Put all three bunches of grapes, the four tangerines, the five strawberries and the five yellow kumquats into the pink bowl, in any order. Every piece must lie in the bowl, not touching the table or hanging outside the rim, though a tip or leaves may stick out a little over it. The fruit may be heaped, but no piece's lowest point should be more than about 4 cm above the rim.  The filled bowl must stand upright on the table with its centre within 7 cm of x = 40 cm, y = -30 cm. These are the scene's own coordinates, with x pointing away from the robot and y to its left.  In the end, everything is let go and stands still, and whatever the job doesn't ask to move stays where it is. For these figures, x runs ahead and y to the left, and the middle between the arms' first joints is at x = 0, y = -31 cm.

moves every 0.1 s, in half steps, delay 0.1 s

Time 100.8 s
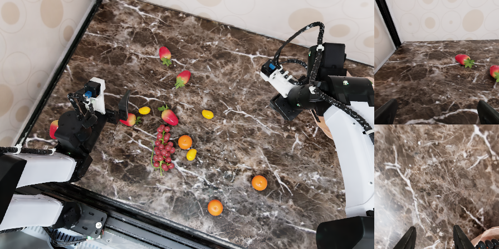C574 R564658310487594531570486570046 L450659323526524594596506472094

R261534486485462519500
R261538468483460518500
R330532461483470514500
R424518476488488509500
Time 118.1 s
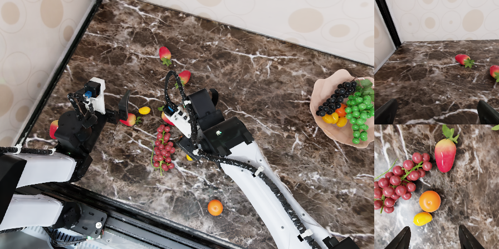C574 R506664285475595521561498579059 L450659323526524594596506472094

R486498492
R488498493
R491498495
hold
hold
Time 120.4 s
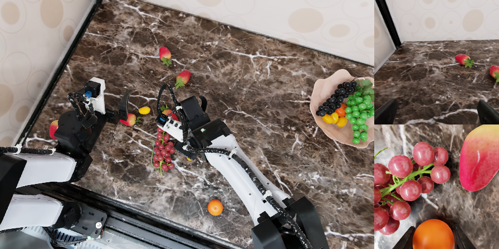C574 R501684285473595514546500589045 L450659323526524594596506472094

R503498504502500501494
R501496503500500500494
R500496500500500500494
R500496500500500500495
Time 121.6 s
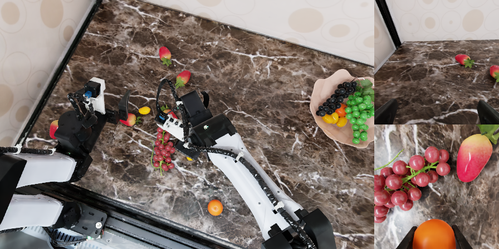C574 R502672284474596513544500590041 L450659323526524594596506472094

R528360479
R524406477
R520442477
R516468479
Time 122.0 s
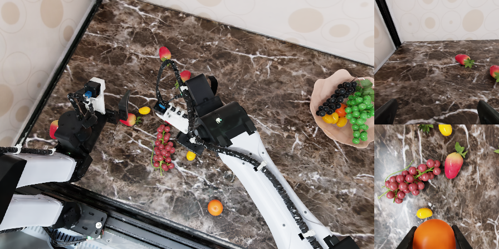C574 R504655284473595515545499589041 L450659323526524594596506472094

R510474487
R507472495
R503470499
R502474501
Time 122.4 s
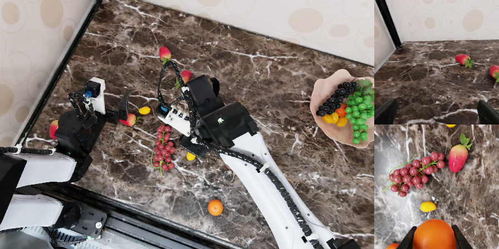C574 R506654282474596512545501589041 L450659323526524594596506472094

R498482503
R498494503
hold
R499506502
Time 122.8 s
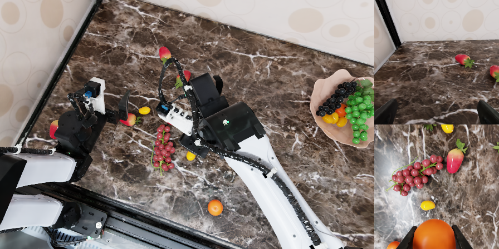C574 R506651282473595514545500589041 L450659323526524594596506472094

R499506502
R499506502
R499506502
R499506502
R499506502
R499506502
R499506502
R512506511
R547506535504506497500
R599508569508516493500
R661514598513526489500
R717516616519532483500
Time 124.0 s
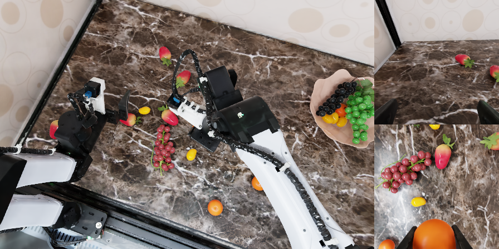C574 R515650288474595518550498586041 L450659323526524594596506472094

R761520615521536475500
R792520596519538469500
R700518560514522476500
R707516539510522474500
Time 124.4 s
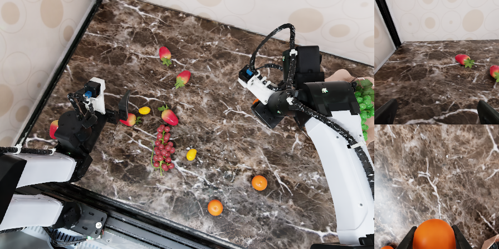C574 R558651304488594531569486571041 L450659323526524594596506472094

R720514519509522471500
R755514502507528467500
R768514482504532468500
R719512472500526470500
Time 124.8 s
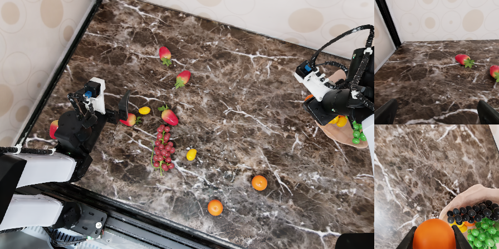C574 R594652306504593536577474559041 L450659323526524594596506472094

R633512482498512478500
R554510498499502486500
R511512509499496490500
R504512509499498493500
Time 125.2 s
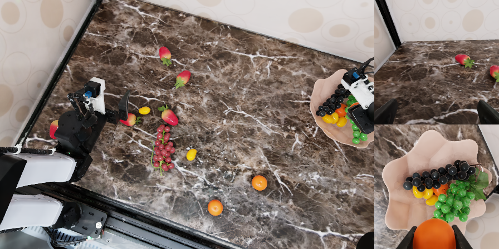C574 R617652302516592535580467550041 L450659323526524594596506472094

R501514507
R502514505
R500514504
R499516502
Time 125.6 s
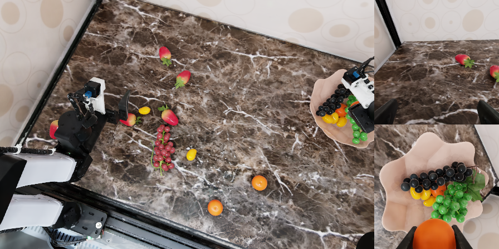C574 R618651303517592537579465551041 L450659323526524594596506472094

R497516501
R498516499
R501512498
R501504498
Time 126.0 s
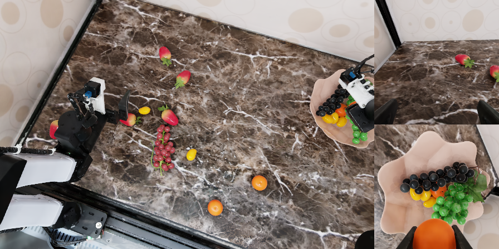C574 R617653303518592536578465551041 L450659323526524594596506472094

hold
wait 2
R502520505
R503544511
R503564515
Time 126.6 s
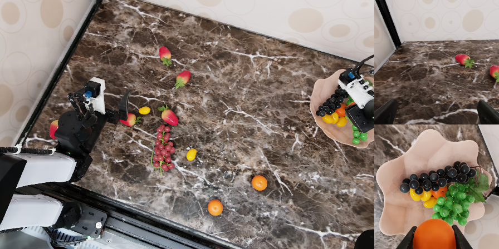C574 R617655303518592535578465551041 L450659323526524594596506472094

R503568515
R505552516
R504536518
R504524518507500499500
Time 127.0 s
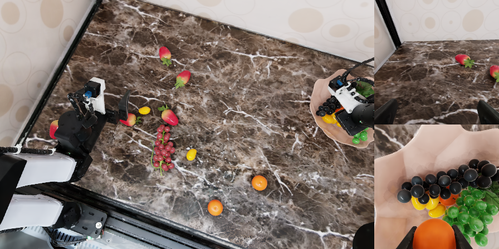C574 R618666303517593533579467552041 L450659323526524594596506472094

R502522513
R500522509
R501520507
R501518507
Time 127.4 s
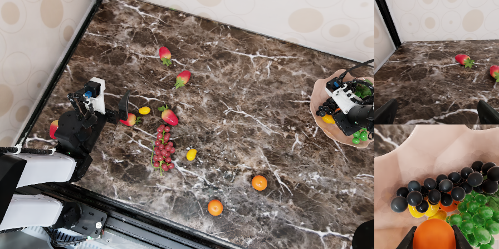C574 R618669305518592534579466552041 L450659323526524594596506472094

R502518505
R500520504
R500518504
R499514502500500500517
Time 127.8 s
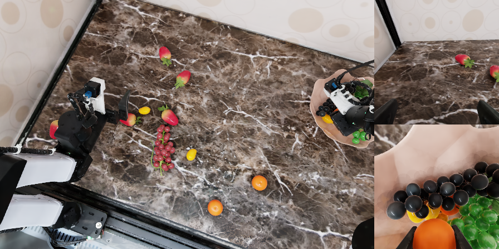C574 R618672305518592535578465551041 L450659323526524594596506472094

R499512502500500500517
R499508502500500500511
R499506502
R499504502
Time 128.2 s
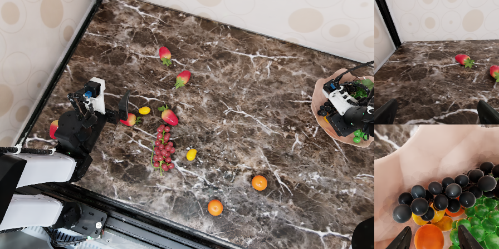C574 R618673305518592535578465551057 L450659323526524594596506472094

R499504502
hold
hold
hold
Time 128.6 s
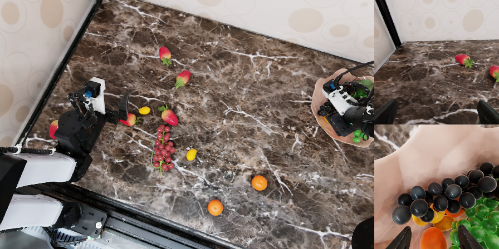C574 R618673305518592536578465551057 L450659323526524594596506472094

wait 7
R497476494499500497500
R492452486501498494500
R481434469503496486500
R472416452506492476500
R467404443512488466495
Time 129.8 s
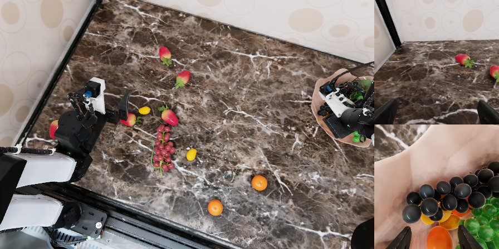C574 R616674302519592533577465553057 L450659323526524594596506472094

R467398448521486459495
R482420470518490467494
R489436475517490469494
R494450478516492468494
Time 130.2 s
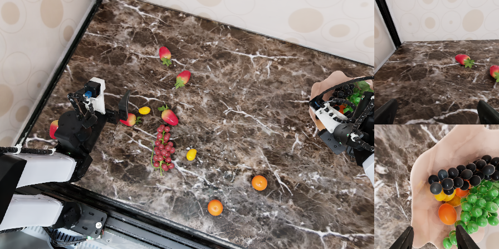C574 R609666293529588538568453557051 L450659323526524594596506472094

R490452469516492468494
R496442486517492473494
R503438499521494475494
R504448500519496478494
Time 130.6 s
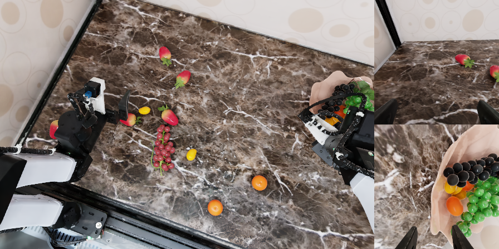C574 R605666287536584540560446559042 L450659323526524594596506472094

R499460493516496479494
R500462496515496481494
R503458499517498482494
R503454502517498482500
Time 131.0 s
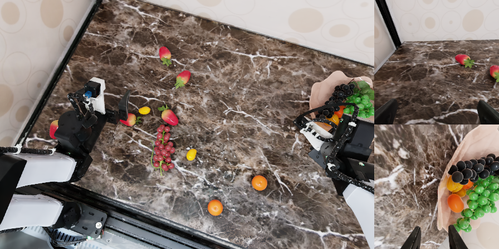C574 R604667284540581542555442560033 L450659323526524594596506472094

R502454501516498484500
R502456501516498484500
R507454504514498487500
R510454508515500490500
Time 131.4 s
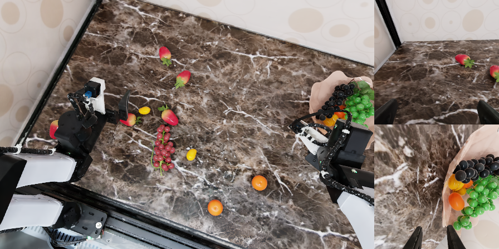C574 R603668282542579544551439560031 L450659323526524594596506472094

R510452510514500492500
R510454510514502492500
R510456508511502492500
R510456508511502492500
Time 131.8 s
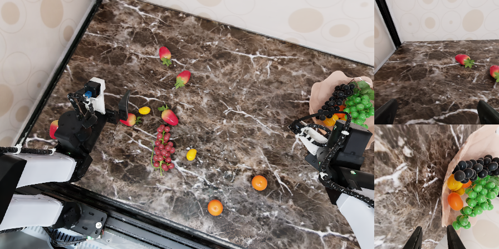C574 R603667282543578545550437560031 L450659323526524594596506472094

R508462507510500494500
R505474507507500495500
R504488505
R503498504
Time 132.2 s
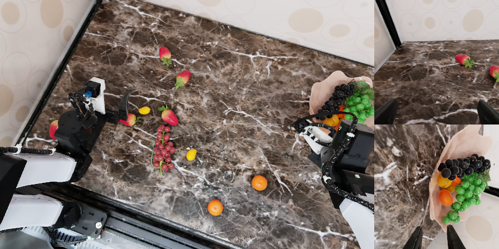C574 R604662283546574549549433556031 L450659323526524594596506472094

hold
hold
R514516499500488500500
R527532497500478500500
R530550508499478502500
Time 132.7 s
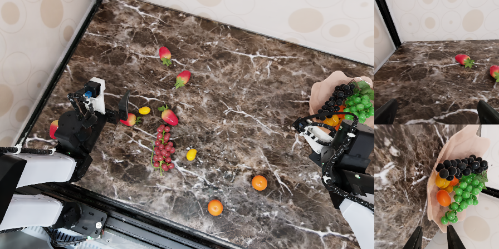C574 R605663284545574550546432557031 L450659323526524594596506472094

R525556516499482502500
R512552532501484503500
R507552529500488504494
R505544523500492504494
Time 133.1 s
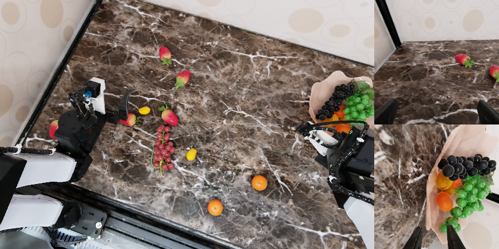C574 R610668285543573553542432560030 L450659323526524594596506472094

R507534520500496504500
R508530518
R506524517
R508522518
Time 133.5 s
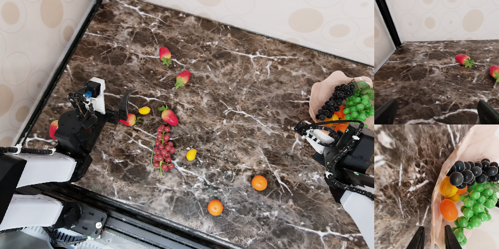C574 R611672287542574553541432561025 L450659323526524594596506472094

R509522516
R509524516
R507522513
R504520509
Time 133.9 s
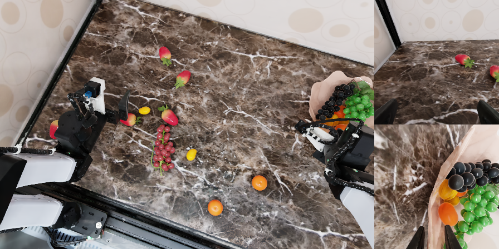C574 R612674289542573554541432561025 L450659323526524594596506472094

R501516507
R502516505
R502516505
R500516504
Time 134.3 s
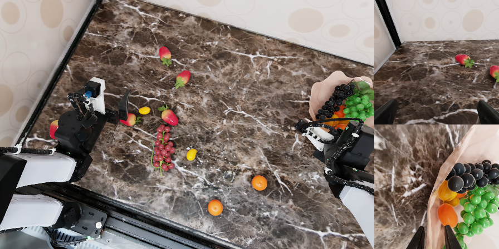C574 R612674289542573554541432561025 L450659323526524594596506472094

R501514503
R499508502
hold
hold
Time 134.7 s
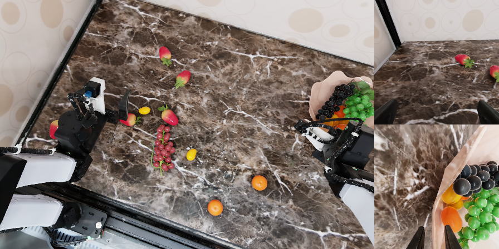C574 R612676290540574554542433561025 L450659323526524594596506472094

hold
hold
hold
R501500498500500500475
R501500498500500500475
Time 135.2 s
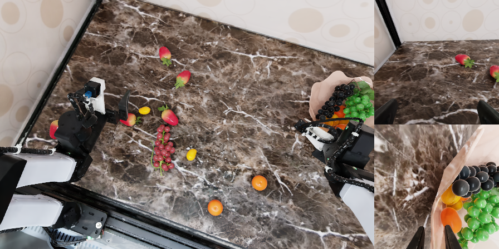C574 R612676290540574554542433561017 L450659323526524594596506472094

R501500498500500500491
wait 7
R497490498
R494478499
R483458497
R473440494
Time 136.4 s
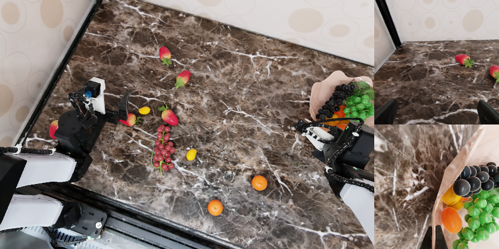C574 R612676290539574554542433561004 L450659323526524594596506472094

R450432491500496500497
R433426493504492497497
R419432498509488496497
R417444497511488497497
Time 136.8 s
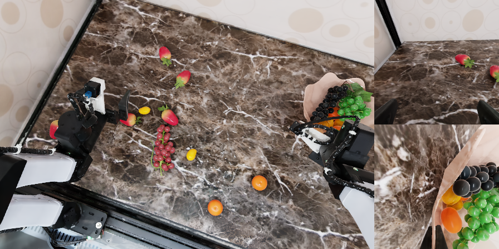C574 R605672288536577552540437566004 L450659323526524594596506472094

R416460490509490496497
R418472487506492497497
R420470488509492496497
R421466490512492495497
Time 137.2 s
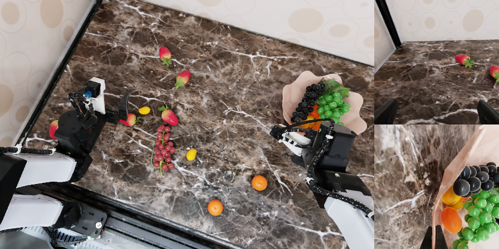C574 R590670286530578555534437570004 L450659323526524594596506472094

R422462491512492495497
R423462494514492496497
R423464494514492496497
R424466492513492498497
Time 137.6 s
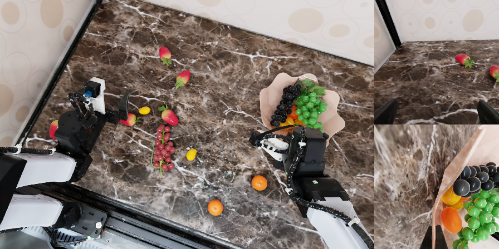C574 R576670284525578558527437573004 L450659323526524594596506472094

R422468491511494497497
R422466491513494498497
R423468490513494498497
R426468489513494498497
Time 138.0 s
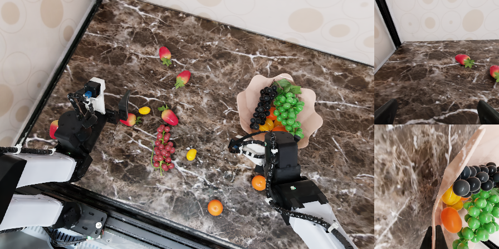C574 R562670282519578560520437575004 L450659323526524594596506472094

R428468490513494498497
R425468491513494498497
R424468492513494498497
R423466494513494498497
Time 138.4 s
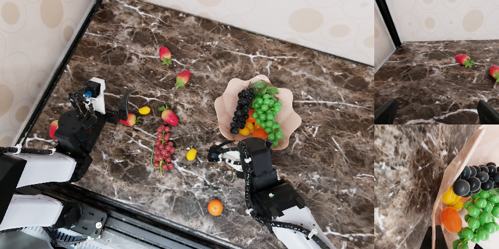C574 R548670279514578561514437577004 L450659323526524594596506472094

R423468499512494500497
R425468504512496500497
R449472510512500500497
R458488509510502499497
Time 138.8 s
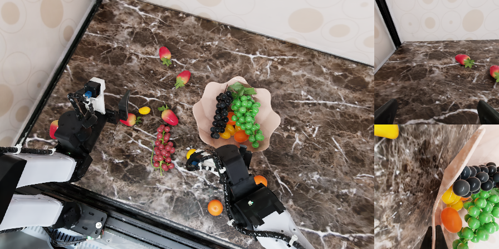C574 R535669277508578563507437577004 L450659323526524594596506472094

R467496507511502497497
R466500508511502497497
R470490513513502501497
R482488520517504503497
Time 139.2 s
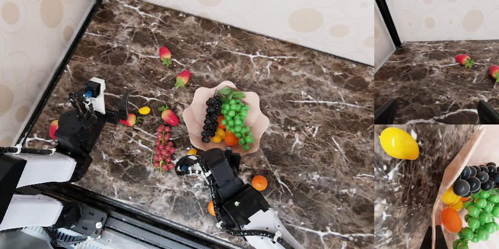C574 R529673275507579561504439579004 L450659323526524594596506472094

R490490522517506503497
R492498518515506502497
R495502513513506501497
R497502510512506500497
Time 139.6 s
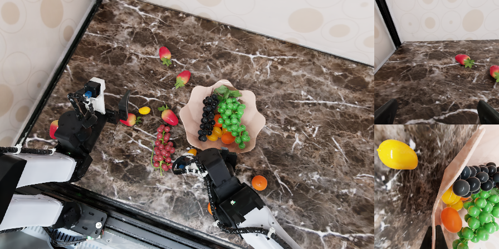C574 R528674277506578563505437577004 L450659323526524594596506472094

R498504508510504499497
R500508504508504498497
R499512502506504497497
R500510500506504497497
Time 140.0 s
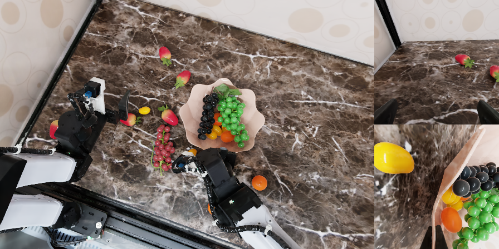C574 R528675278506576565506435576004 L450659323526524594596506472094

R501508498504504497497
R501508494
R501506494
R501506494
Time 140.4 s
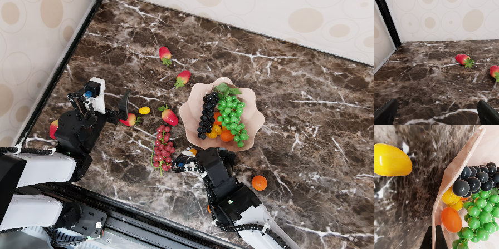C574 R528675279506575566506434575004 L450659323526524594596506472094

R501506494
R503506495
R503504495
R503504495
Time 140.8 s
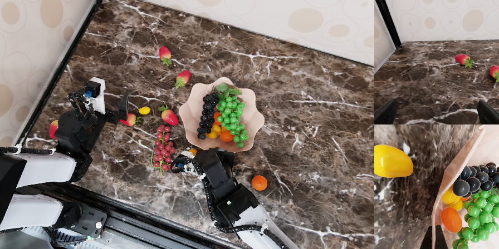C574 R527676278507574567506433574004 L450659323526524594596506472094

R504502497
R504502497
R504502497
R504502497
R504502497
R504502497
R504502497
R504502497
R504502497
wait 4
R501502498498500499516
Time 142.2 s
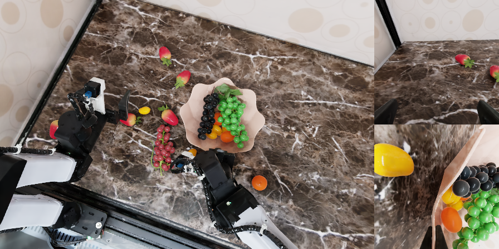C574 R527676278508574567507433574004 L450659323526524594596506472094

R501502498498498499516
R500502500500498500513
R496498503
R494496503
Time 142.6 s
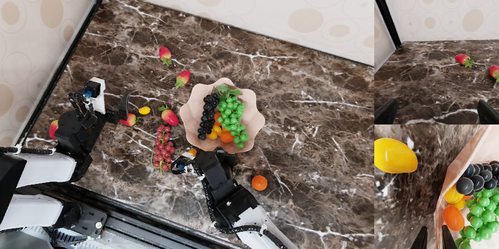C574 R528677277509575566506434575019 L450659323526524594596506472094

R493494505
R493494505
R493494505
R493482492
R493470480
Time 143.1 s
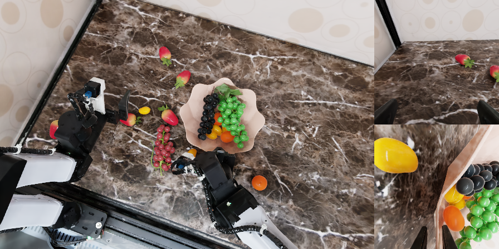C574 R528677277509575566506433574019 L450659323526524594596506472094

R493450459
R492434445
R496428436
R504432431497506498500
